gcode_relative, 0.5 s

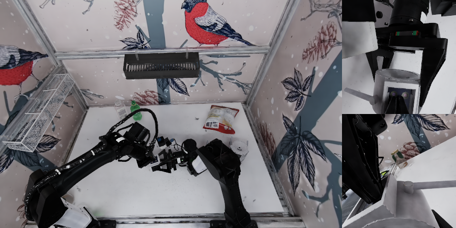R 258 35 116, -25 97 0, 81 21 -54, 78. L 256 45 166, 14 -44 -89, -92 -39 4, 5. Camera -97 -62 895, 65 2 -76, 0 -100 -3

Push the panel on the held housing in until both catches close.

T1 G91 G1 X1.2 Y-0.5 Z-0.9 A-0.1 B0.3 C0.0 S65.8
T2 G91 G1 X1.8 Y-2.0 Z4.0 A-0.5 B-0.6 C-0.1 S6.2
